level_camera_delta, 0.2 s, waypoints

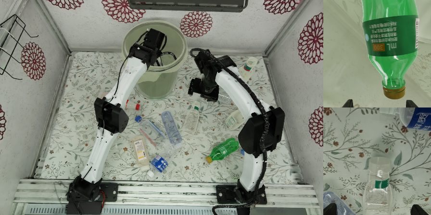R 185 734 417, -6 99 9, 96 8 -27, 76. L -49 703 620, -7 73 68, -70 45 -56, 53. Camera 860, 2 90 44, 100 -2 0

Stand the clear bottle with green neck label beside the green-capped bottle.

R494517490490500494499 L499493501502500501501
